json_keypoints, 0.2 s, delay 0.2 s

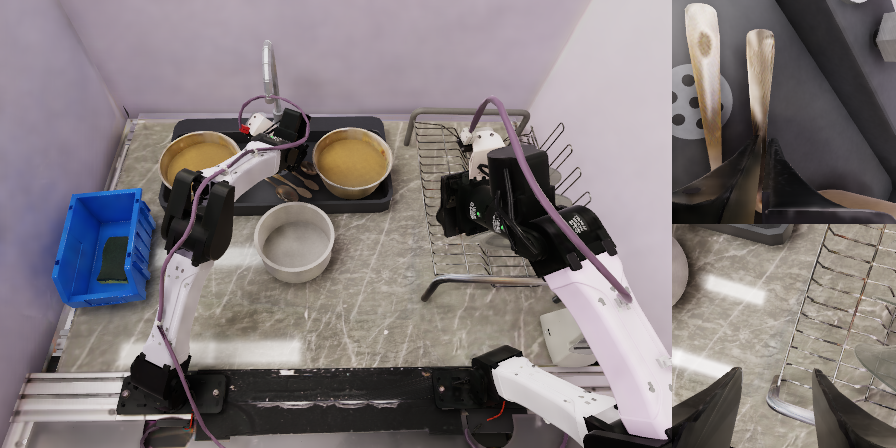R 257 -218 278, 73 21 -65, 27 -96 -1, 50. L 575 93 49, 69 19 -69, 65 -57 49, 8. Camera -121 9 860, 51 -3 -86, -2 -100 2
{"right": {"points": [169.2, -243.3, 355.5, 247.6, -184.1, 278.3, 266.6, -251.2, 277.7]}, "left": {"points": [492.1, 70.3, 132.2, 584.4, 85.4, 55.7, 566.2, 101.4, 41.9]}}

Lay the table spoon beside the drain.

{"right": {"points": [169.2, -243.3, 355.4, 247.4, -183.6, 278.2, 266.7, -251.4, 277.5]}, "left": {"points": [503.6, 72.7, 131.4, 589.2, 87.4, 48.0, 575.8, 99.0, 38.8]}}
